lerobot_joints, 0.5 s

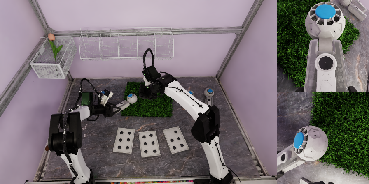R joints 36 129 129 -59 -9 37, 440 40 170, 32 43 -84, 8 -90 -43, 18. L joints 4 107 60 -9 60 23, 411 190 97, 34 -84 -41, -74 -51 44, 46. Camera -120 67 878, 64 -1 -77, -2 -100 -1
{"right_j1.pos": 35.7, "right_j2.pos": 129.4, "right_j3.pos": 129.1, "right_j4.pos": -58.6, "right_j5.pos": -9.3, "right_j6.pos": 37.2, "right_grip.pos": 19, "left_j1.pos": 4.1, "left_j2.pos": 107.0, "left_j3.pos": 60.4, "left_j4.pos": -8.6, "left_j5.pos": 60.2, "left_j6.pos": 22.9, "left_grip.pos": 50}

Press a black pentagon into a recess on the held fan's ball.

{"right_j1.pos": 36.0, "right_j2.pos": 130.3, "right_j3.pos": 128.2, "right_j4.pos": -52.6, "right_j5.pos": -9.8, "right_j6.pos": 38.0, "right_grip.pos": 12, "left_j1.pos": 4.1, "left_j2.pos": 107.1, "left_j3.pos": 61.1, "left_j4.pos": -8.5, "left_j5.pos": 60.0, "left_j6.pos": 22.9, "left_grip.pos": 0}
